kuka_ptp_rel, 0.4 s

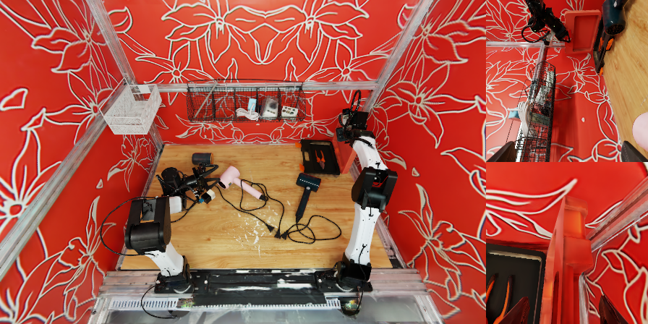R joints -11 133 127 -28 6 -19, 629 -456 208, 78 -28 -56, -9 -94 34, 56. L joints 6 96 38 58 72 89, 369 185 210, 42 -91 -1, -1 0 -100, 85. Camera -137 68 877, 65 0 -76, -1 -100 -1

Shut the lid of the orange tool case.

R: PTP_REL {A1 0.02, A2 0.06, A3 0.28, A4 -0.30, A5 0.01, A6 0.01}
R: GRIP(56.0)
